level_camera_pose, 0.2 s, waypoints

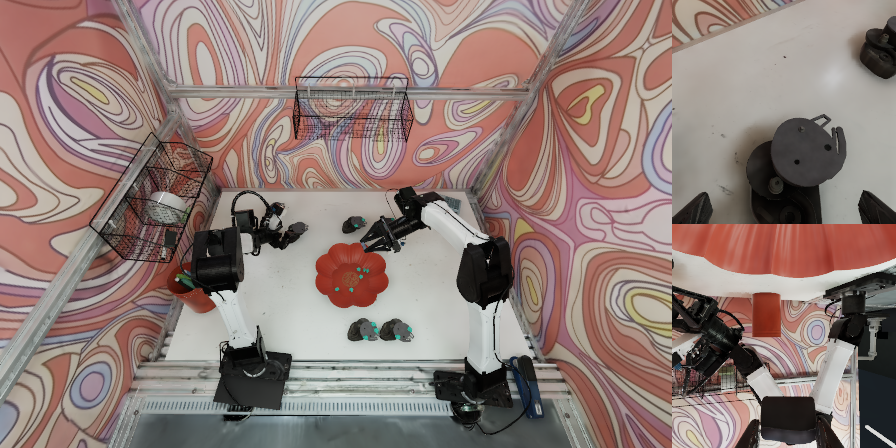R 91 704 464, -87 41 -26, 29 0 -96, 30. L -188 830 619, 59 50 63, 74 -4 -67, 85. Camera 895, 0 79 61, 100 0 0
R523676366413541474529500404030 L453708405559550563574496433085

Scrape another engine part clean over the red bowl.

R523676366413541474529500404000 L461695404565553555566497425086
